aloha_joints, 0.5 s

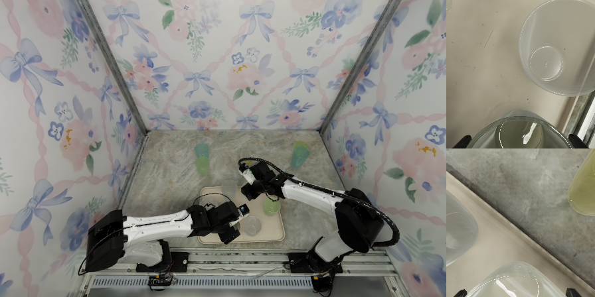R joints 40 90 57 -24 0 -2, 294 -57 82, 39 34 -86, 66 -75 1, 73. L joints -68 72 41 -28 -3 -4, 119 23 83, 23 -47 -85, -89 -45 1, 72. Camera -123 58 873, 64 1 -77, 1 -100 0
[-1.186, 1.259, 0.724, -0.483, -0.055, -0.073, 0.79, 0.702, 1.576, 0.988, -0.425, 0.001, -0.035, 0.79]

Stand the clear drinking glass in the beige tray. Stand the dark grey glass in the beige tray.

[-1.190, 1.249, 0.687, -0.437, -0.062, -0.073, 0.35, 0.701, 1.590, 0.987, -0.406, -0.010, -0.041, 0.35]
